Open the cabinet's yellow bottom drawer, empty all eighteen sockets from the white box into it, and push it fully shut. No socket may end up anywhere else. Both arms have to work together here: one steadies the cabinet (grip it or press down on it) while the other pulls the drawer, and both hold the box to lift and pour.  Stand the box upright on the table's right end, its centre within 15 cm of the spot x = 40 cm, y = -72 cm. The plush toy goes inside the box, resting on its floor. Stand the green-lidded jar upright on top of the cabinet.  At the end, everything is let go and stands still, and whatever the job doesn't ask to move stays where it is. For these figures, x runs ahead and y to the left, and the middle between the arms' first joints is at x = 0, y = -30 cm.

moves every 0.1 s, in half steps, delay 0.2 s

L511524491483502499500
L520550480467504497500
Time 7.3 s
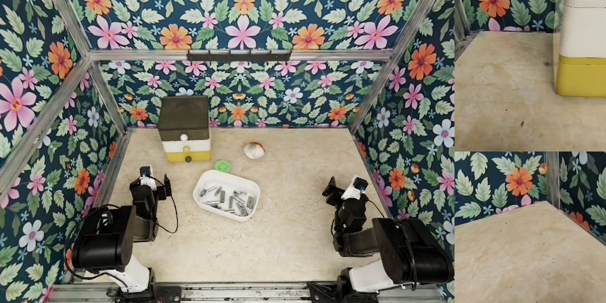C552 R609691365534514593592514464088 L430698376485527595599504515088

L539550468449512495500
L556538461439518494500
L569506460432526491493
L579496453426532489493
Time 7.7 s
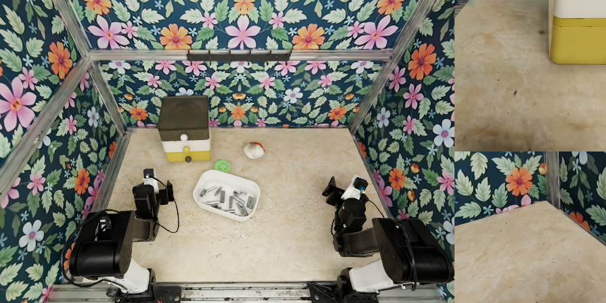C552 R609691365534514593592514464088 L434704372489545588599505510088

L581492445421534489481
L583492437420536490485
L582492432421538489476
L582486432425540491484
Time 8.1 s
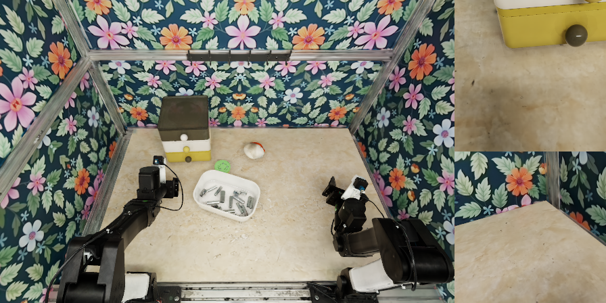C552 R609691365534514593592514464088 L446696371505568573600500493067

L587496446431540492481
L593502459436540494489
L583526484455530496494
L572544504472522497500
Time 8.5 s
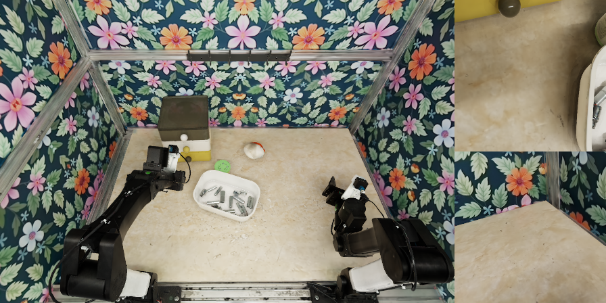C552 R609691365534514593592514464088 L459691369520585548596492475041

L544550502483512499500
L525538503490506499500
L514510507
L510496508
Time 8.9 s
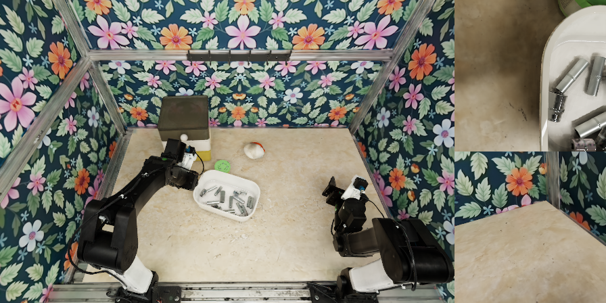C552 R609691365534514593592514464088 L468699369523591533594488468041

L509496506
L508496505
L508496505
L507496503
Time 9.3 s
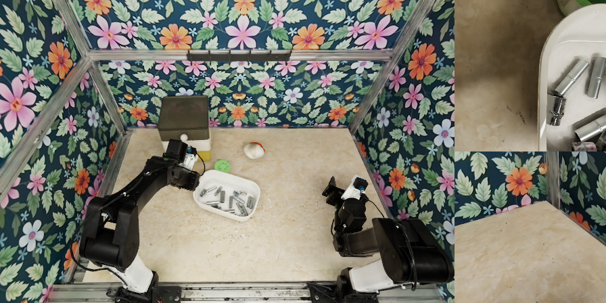C552 R609691365534514593592514464088 L468699369524591534594488468041

L507496503
L505496504
L503496505
L502496503
L502496503
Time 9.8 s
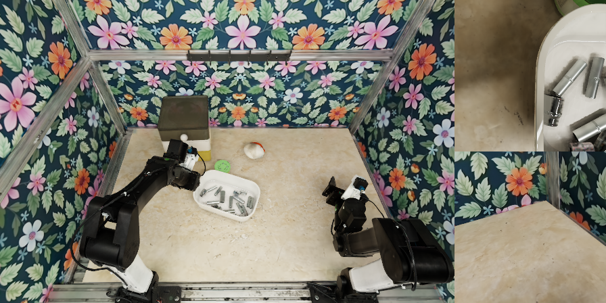C552 R609691365534514593592514464088 L469699369524591533594487468041

hold
hold
hold
hold
hold
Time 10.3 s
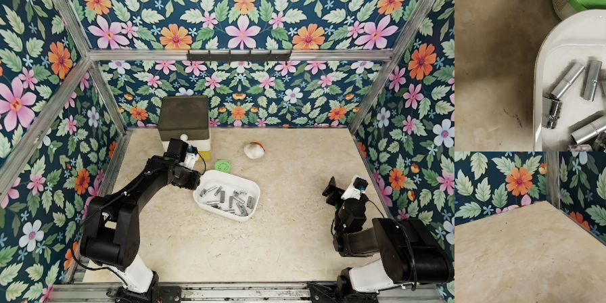C552 R609691365534514593592514464088 L469699370525591534594487468041

L500506493492500503500
L499512487484500505500
L506522494475502509500
L512532500468502513500
L515542509474502512500
L513550508482500509500
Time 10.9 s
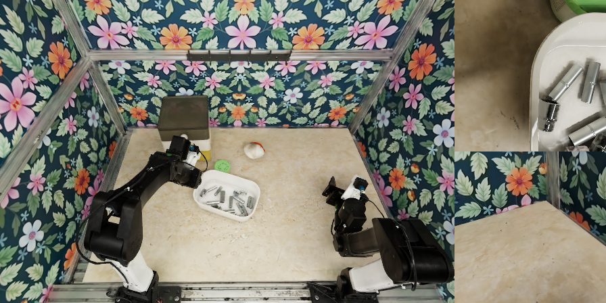C552 R609691365534514593592514464088 L471700372524593527593486467041

L503554501490500507500
L498552501494498506500
L497540499496498505500
L495538492494498506500
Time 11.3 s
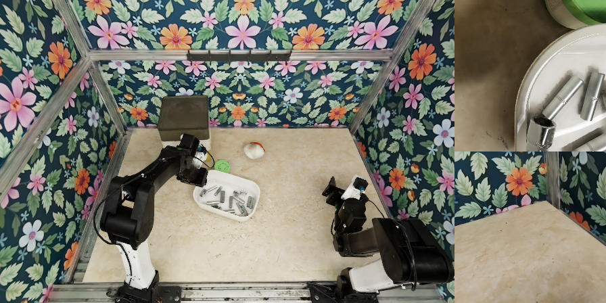C552 R609691365534514593592514464088 L475707374523595521593485467041

L490532485493498507500
L487526484493498507500
L487522484494498506500
L487522484494498506500
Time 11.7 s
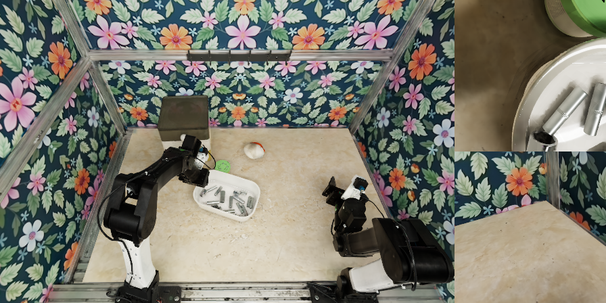C552 R609691365534514593592514464088 L476709375523595521593485467041

L487520484494500506460
L487520484494500506460
L489516486494500506482
L496514486494500502495
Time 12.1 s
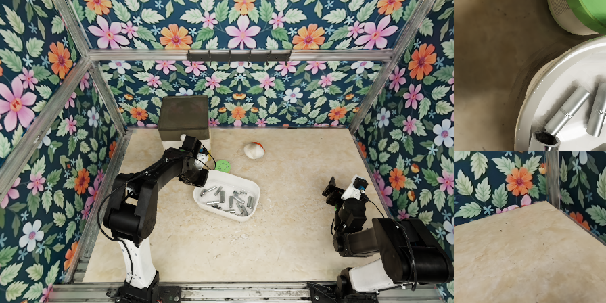C552 R609691365534514593592514464088 L474710375521595521593487467006

L496514486494500502495
L496514486494500502495
L500514478494502502495
L505514471494506502495
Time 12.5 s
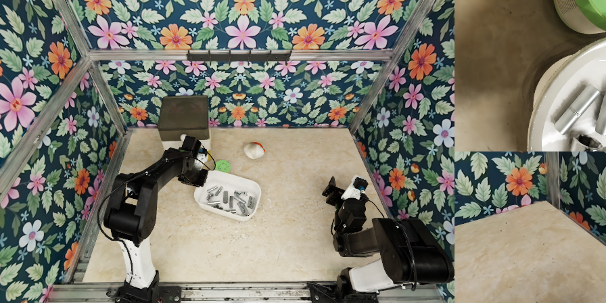C552 R609691365534514593592514464088 L474710375521595521593487467006

L521514455494518502495
L539514439492532503495
L562514434491548504495
L581514431488562503495
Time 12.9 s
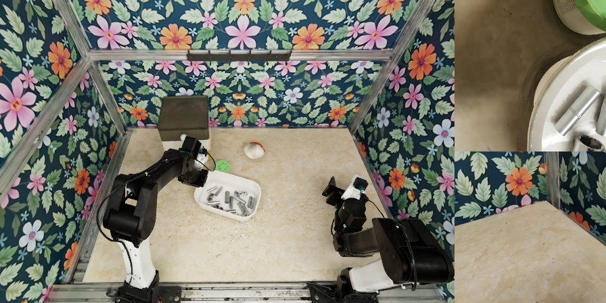C552 R609691365534514593592514464088 L475710375520595523593489465006

L590512440485570503495
L589512450482570502495
L586512461484568501495
L586512461483566499495
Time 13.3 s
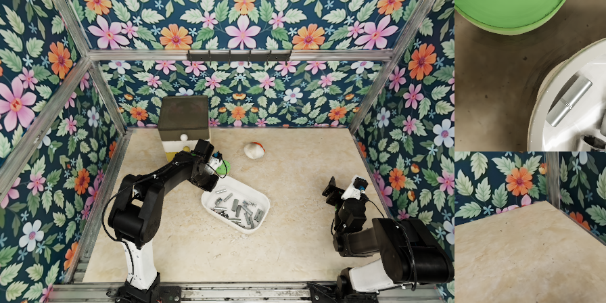C552 R609691365534514593592514464088 L488710372523595519580492441006

L581510459484558501495
L575510461486552500495
L556510461486538500495
L539510465487528499495
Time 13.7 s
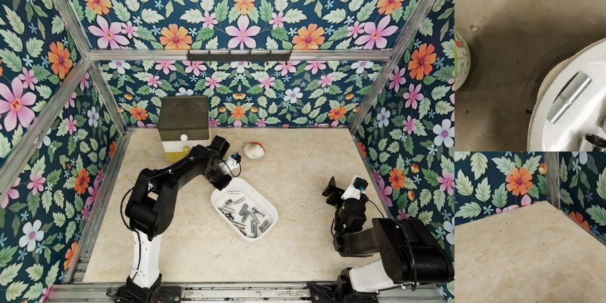C552 R609691365534514593592514464088 L501710372527596512563492423006

L523510466487520499495
L514510467487514499495
L511510469487514499527
L511510469487514499527
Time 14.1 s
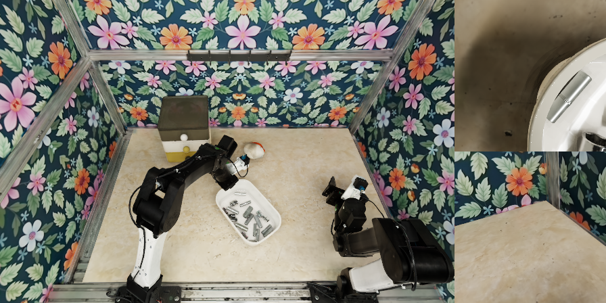C552 R609691365534514593592514464088 L504710372527596510558492419006

L512510471487512499519
L506502484492508498500
L502496492
L503496493
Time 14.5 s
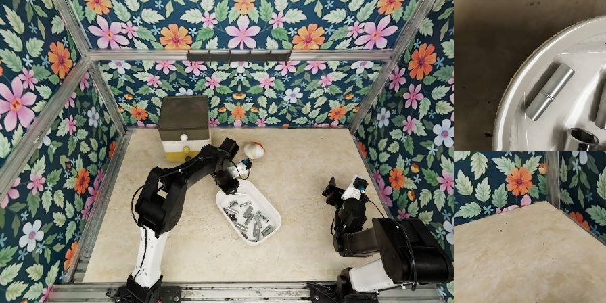C552 R609691365534514593592514464088 L505712368527596504554488417031

L503496493
L505494497
L505496497
L503496498
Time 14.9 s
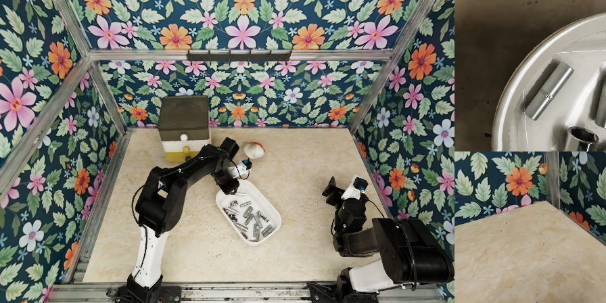C552 R609691365534514593592514464088 L505712368527596503553487416031

hold
hold
hold
R494506502496502500500 L497494499
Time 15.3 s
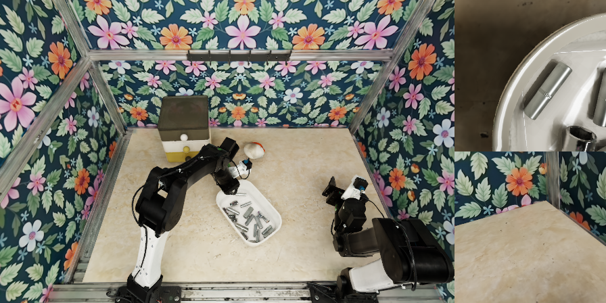C552 R609691365534514593592514464088 L506712368528596502553486416031

R488512503490502499500 L494490494498500501500
R458506513486498497500 L490478492
R433496525488494496500 L483466489498500504500
R399478539488486496500 L479450490
R384474545486482493500 L476434492
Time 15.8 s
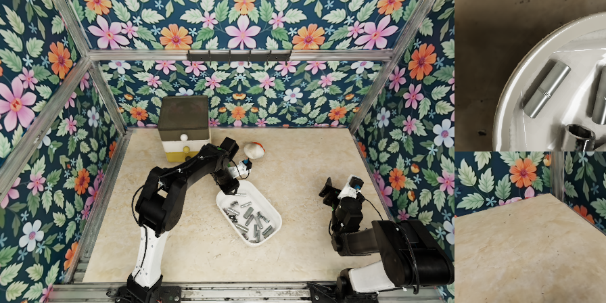C552 R602691367530517594594512468088 L505711367528596500553485416031

R373468547486476493500 L470416510510496501500
R367466546486472493500 L467400526518492498500
R366468544483470492500 L452388548542474492500
R362468544482466490500 L434386567562458489500
